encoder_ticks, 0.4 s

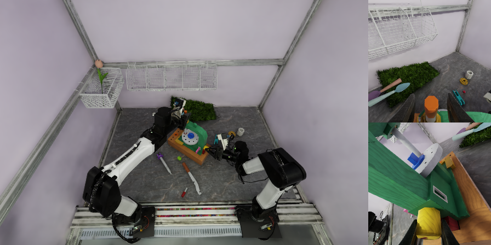R joints 18 99 23 61 -48 34, 313 -86 110, 42 89 -17, 58 -41 -70, 28. L joints -35 84 70 1 5 1, 410 44 319, 78 -57 -24, -59 -81 1, 39. Camera -113 59 888, 63 -1 -78, -2 -100 0
2247,3170,2313,2742,1499,2432,28,1648,3005,2839,2065,2103,2063,39

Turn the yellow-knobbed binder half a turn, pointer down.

2271,3117,2306,2662,1587,2200,0,1648,3005,2839,2065,2103,2063,40
